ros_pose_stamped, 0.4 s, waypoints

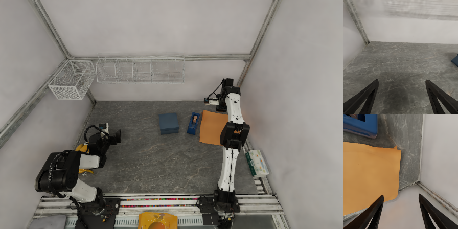R 557 -394 154, 44 -6 -90, 89 -13 44, 72. L 392 312 98, 95 -3 -30, -2 -100 4, 92. Camera -120 -57 873, 64 -1 -77, -1 -100 0
right_pose: {position: {x: 0.5570, y: -0.3938, z: 0.1536}, orientation: {x: 0.736, y: 0.638, z: 0.149, w: 0.170}}
right_gripper: {position: 0.0724}
left_pose: {position: {x: 0.3921, y: 0.3118, z: 0.0976}, orientation: {x: 0.807, y: 0.003, z: 0.590, w: 0.021}}
left_gripper: {position: 0.0916}

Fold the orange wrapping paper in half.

right_pose: {position: {x: 0.5297, y: -0.3892, z: 0.1838}, orientation: {x: 0.735, y: 0.637, z: 0.153, w: 0.173}}
right_gripper: {position: 0.0735}
left_pose: {position: {x: 0.3922, y: 0.3118, z: 0.0977}, orientation: {x: 0.807, y: 0.003, z: 0.591, w: 0.021}}
